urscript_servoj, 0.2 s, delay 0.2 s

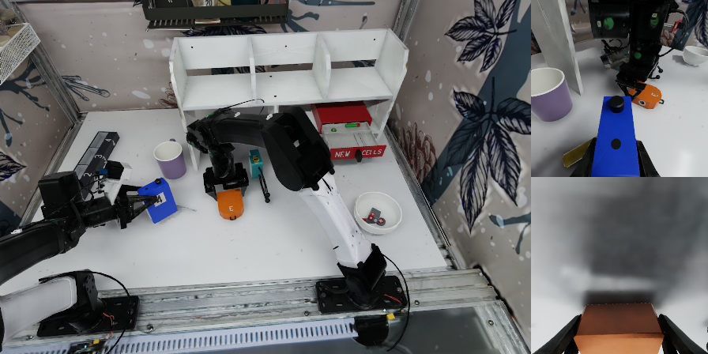R joints 45 133 109 -70 -1 39, 305 -1 23, -8 -3 -100, 12 -99 2, 70. L joints 6 56 12 10 57 23, 243 187 119, 54 -78 -32, -80 -59 11, 28. Camera -227 -69 712, 65 -5 -76, -8 -100 -1
servoj([0.7815, 2.3293, 1.9061, -1.2303, -0.0175, 0.6784]) # right
rq_move(76) # right
servoj([0.1019, 0.9762, 0.2087, 0.1812, 0.9952, 0.4027]) # left
rq_move(184) # left

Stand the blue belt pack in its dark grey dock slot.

servoj([0.7792, 2.1766, 1.8402, -1.2882, -0.0589, 0.6983]) # right
rq_move(182) # right
servoj([0.3040, 1.0697, 0.3144, 0.2512, 1.0276, 0.3922]) # left
rq_move(255) # left
